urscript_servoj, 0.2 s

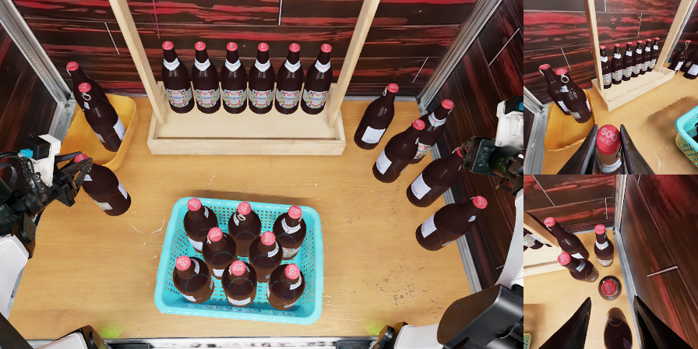R joints -34 88 86 -45 -17 -17, 377 -492 275, 70 -12 -71, -17 -99 0, 57. L joints 27 77 42 12 54 21, 376 344 227, 85 -47 -25, -49 -87 -2, 29. Camera -7 -12 867, 48 -4 -88, -1 -100 3
servoj([-0.5870, 1.5361, 1.5052, -0.7846, -0.2895, -0.2905]) # right
rq_move(101) # right
servoj([0.4773, 1.3472, 0.7263, 0.2122, 0.9448, 0.3603]) # left
rq_move(177) # left

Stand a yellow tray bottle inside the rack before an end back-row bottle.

servoj([0.4436, 1.2803, 0.7555, 0.1910, 0.8646, 0.3032]) # left
rq_move(255) # left
